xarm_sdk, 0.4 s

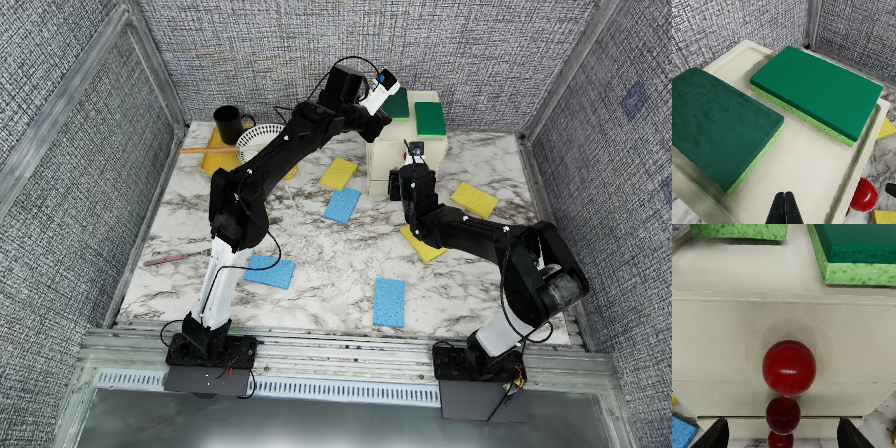R 429 -144 174, 93 0 -36, 2 -100 3, 60. L 508 -81 268, 51 -71 -49, -81 -59 1, 0. Camera -200 6 900, 54 3 -84, 5 -100 0
right.set_servo_cartesian([428.8, -143.9, 174.3, 175.3, -69.1, 5.3])
right.set_gripper_position(553)
left.set_servo_cartesian([508.3, -80.6, 267.6, 179.1, -60.9, -53.2])
left.set_gripper_position(0)

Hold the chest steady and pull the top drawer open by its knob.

right.set_servo_cartesian([458.6, -143.6, 191.5, 178.5, -71.6, 2.3])
right.set_gripper_position(548)
left.set_servo_cartesian([505.2, -74.9, 254.4, 179.8, -62.0, -54.2])
